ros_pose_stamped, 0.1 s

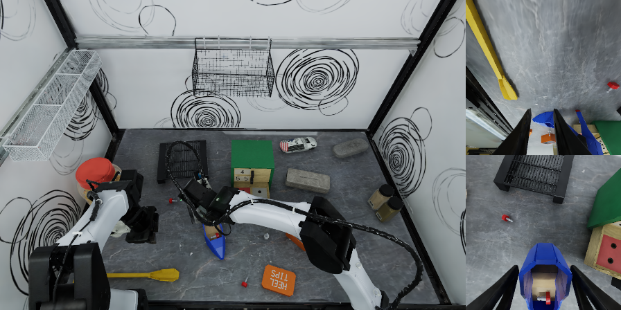R 316 138 89, 54 21 -81, 36 -93 0, 76. L 213 292 89, 0 -18 -98, 100 -1 0, 34. Camera -117 58 861, 64 -1 -76, 0 -100 1
right_pose: {position: {x: 0.3157, y: 0.1380, z: 0.0892}, orientation: {x: -0.937, y: -0.174, z: -0.299, w: 0.054}}
right_gripper: {position: 0.0757}
left_pose: {position: {x: 0.2134, y: 0.2917, z: 0.0888}, orientation: {x: 0.707, y: 0.702, z: -0.064, w: 0.064}}
left_gripper: {position: 0.0336}

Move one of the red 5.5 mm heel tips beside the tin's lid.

right_pose: {position: {x: 0.3132, y: 0.1368, z: 0.0909}, orientation: {x: -0.938, y: -0.177, z: -0.295, w: 0.054}}
left_pose: {position: {x: 0.2803, y: 0.2872, z: 0.0993}, orientation: {x: 0.724, y: 0.690, z: 0.009, w: -0.013}}
left_gripper: {position: 0.0343}
